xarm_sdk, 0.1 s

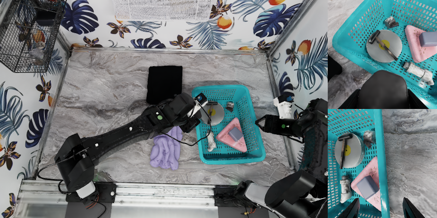R 274 -392 145, 41 32 -86, 0 -94 -35, 58. L 298 -103 156, 39 -55 -74, -81 -59 1, 59. Camera 1 -1 871, 41 2 -91, 3 -100 -1
right.set_servo_cartesian([274.3, -391.6, 144.8, -157.9, -22.4, -9.0])
right.set_gripper_position(530)
left.set_servo_cartesian([298.3, -102.9, 156.0, 179.5, -42.7, -53.7])
left.set_gripper_position(538)

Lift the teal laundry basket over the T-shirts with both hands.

right.set_servo_cartesian([277.8, -390.8, 146.7, -156.6, -23.3, -10.2])
right.set_gripper_position(535)
left.set_servo_cartesian([298.2, -104.5, 165.6, 179.4, -44.1, -53.7])
left.set_gripper_position(170)
